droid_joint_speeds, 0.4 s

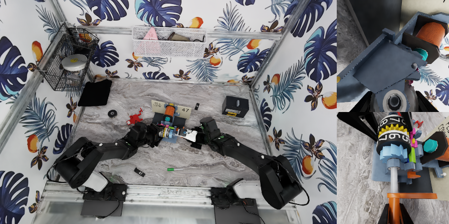R joints 31 76 37 -9 -19 -48, 267 -81 106, 38 62 -69, 92 -20 33, 14. L joints -36 86 27 31 13 -104, 293 47 101, 57 -68 -46, 54 -10 83, 56. Camera -144 17 936, 56 0 -83, 3 -100 2

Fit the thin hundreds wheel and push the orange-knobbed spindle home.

[0.01, 0.00, -0.01, 0.01, 0.00, 0.00, 1.00, 0.00, 0.00, 0.00, 0.00, 0.00, 0.00, 0.54]
